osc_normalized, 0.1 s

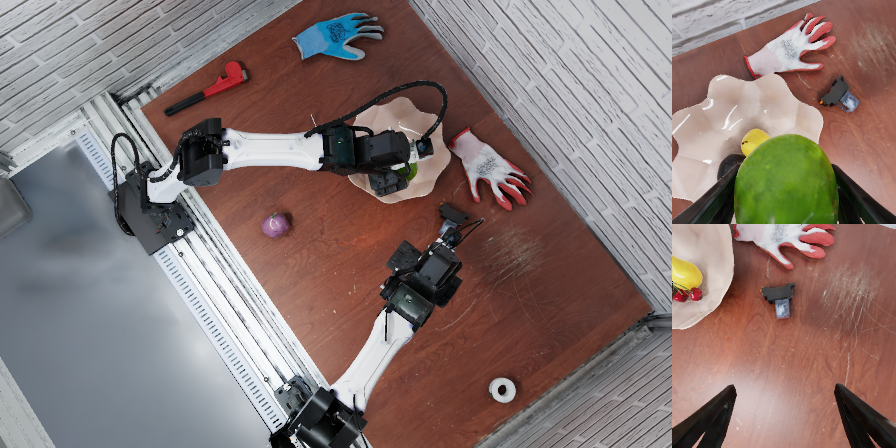R 396 -180 149, 46 14 -88, 30 -95 0, 89. L 476 25 145, 51 -23 -83, -41 -91 1, 74. Camera 166 -170 1443, 10 13 -99, 81 -59 0

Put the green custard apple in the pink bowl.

[0.000, 0.000, 0.000, 0.000, 0.000, 0.000, -0.99, 0.156, 0.027, -0.019, -0.021, -0.053, 0.061, -0.53]
